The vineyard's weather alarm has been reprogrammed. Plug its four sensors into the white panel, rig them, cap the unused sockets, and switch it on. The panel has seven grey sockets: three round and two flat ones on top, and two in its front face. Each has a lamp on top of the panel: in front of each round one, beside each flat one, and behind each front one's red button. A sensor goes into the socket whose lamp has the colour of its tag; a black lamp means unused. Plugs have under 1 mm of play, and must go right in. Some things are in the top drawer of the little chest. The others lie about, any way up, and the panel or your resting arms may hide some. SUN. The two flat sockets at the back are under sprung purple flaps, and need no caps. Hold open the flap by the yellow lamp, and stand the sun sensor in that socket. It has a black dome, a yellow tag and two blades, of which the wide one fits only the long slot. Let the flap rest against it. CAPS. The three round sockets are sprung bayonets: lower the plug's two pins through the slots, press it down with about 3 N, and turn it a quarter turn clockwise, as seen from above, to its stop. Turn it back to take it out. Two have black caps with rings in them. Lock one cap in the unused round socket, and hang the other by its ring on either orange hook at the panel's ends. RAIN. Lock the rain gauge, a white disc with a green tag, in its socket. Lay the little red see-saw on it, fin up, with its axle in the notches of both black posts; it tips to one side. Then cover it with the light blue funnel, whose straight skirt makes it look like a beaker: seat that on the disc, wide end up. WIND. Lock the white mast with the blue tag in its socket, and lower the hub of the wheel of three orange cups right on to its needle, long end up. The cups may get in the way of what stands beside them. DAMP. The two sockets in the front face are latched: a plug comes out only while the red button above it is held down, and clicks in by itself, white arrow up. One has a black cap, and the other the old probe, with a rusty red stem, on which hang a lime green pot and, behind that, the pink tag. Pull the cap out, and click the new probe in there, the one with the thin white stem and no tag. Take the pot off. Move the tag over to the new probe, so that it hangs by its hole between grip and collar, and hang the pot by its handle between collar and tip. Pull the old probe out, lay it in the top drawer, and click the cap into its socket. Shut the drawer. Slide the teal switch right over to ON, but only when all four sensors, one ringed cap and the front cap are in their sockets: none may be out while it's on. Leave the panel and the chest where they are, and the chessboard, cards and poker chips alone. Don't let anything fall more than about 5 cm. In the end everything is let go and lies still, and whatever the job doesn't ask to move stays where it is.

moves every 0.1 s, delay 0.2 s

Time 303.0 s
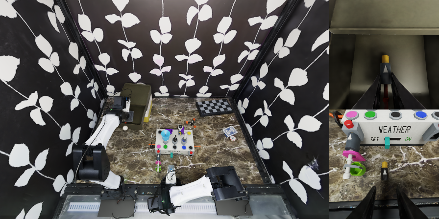C551 R511713299504570571600498496043 L443681382500582557600503494022

L507500505505504496490
L507500503504504496490
L508500501503505496490
L508500501503505496490
L508499501503505496490
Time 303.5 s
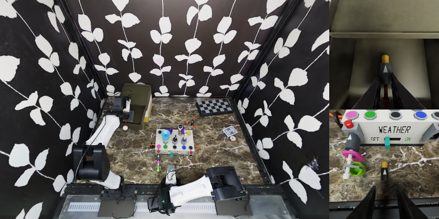C551 R511713299504570571600498496043 L443681383501581559600503495022

L507499500502504496490
L506499499501503497490
L504499498500503498490
L503499498
L501499498
